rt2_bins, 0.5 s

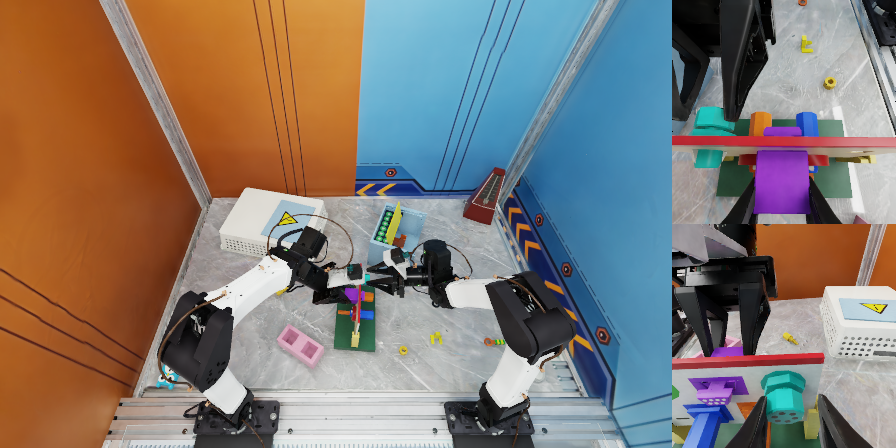R 316 -34 144, 8 98 -17, 100 -9 -1, 39. L 261 37 143, -4 -70 -71, -100 7 -1, 34. Camera -127 61 900, 64 0 -77, 0 -100 0

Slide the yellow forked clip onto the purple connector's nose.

0 120 105 121 101 155 103 147 128 128 128 128 128 128 255
